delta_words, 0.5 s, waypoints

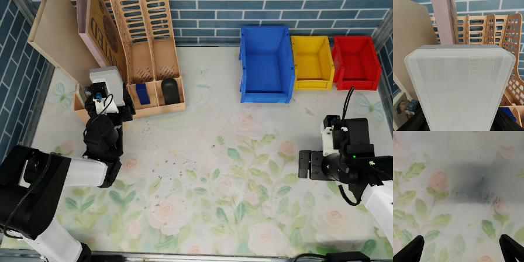R 286 728 276, 2 90 43, 100 0 -5, 88. L -258 676 478, -14 2 99, 99 1 14, 69. Camera 837, -3 89 46, 100 4 0

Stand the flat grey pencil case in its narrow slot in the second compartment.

R right 0 open 1 L left 2 down 22 near 1 tipnear 2 ccw 1 close 7
